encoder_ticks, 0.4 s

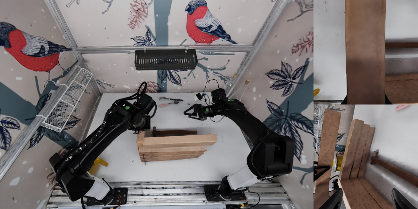R joints 3 94 78 -48 -54 9, 358 -146 212, 20 83 -52, 24 -56 -79, 75. L joints -38 90 95 -77 -11 -36, 280 120 232, 34 -3 -94, -1 -100 2, 30. Camera -51 48 798, 64 -1 -77, -3 -100 -1
2085,3123,2939,1498,1434,2149,75,1613,3077,3130,1172,1924,1634,30

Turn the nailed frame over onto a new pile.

2012,3072,2938,1461,1378,2377,76,1656,3011,3081,1347,2055,1690,0
